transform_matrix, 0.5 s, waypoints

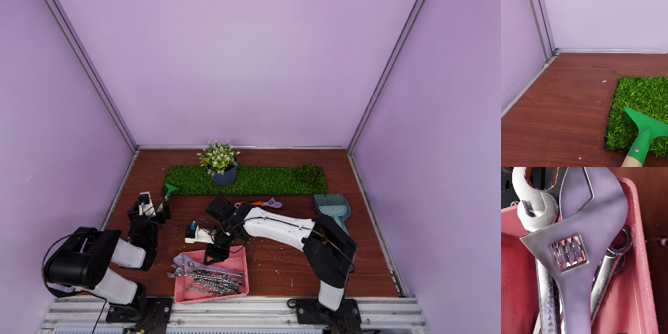R 137 85 116, -30 55 -78, 94 2 -34, 33. L 344 335 115, 95 28 -14, 27 -96 -12, 93. Camera -132 -65 886, 65 1 -76, 1 -100 -1
right matrix: 0.169 0.939 -0.300 0.137 0.837 0.025 0.547 0.085 0.521 -0.343 -0.781 0.116; gripper: 0.033
left matrix: 0.164 0.268 0.949 0.344 -0.078 -0.956 0.284 0.335 0.983 -0.121 -0.136 0.115; gripper: 0.093

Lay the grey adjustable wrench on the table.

right matrix: 0.110 0.915 -0.388 0.119 0.888 0.085 0.452 0.099 0.446 -0.395 -0.803 0.080
left matrix: 0.163 0.268 0.949 0.344 -0.078 -0.956 0.284 0.335 0.983 -0.121 -0.135 0.115
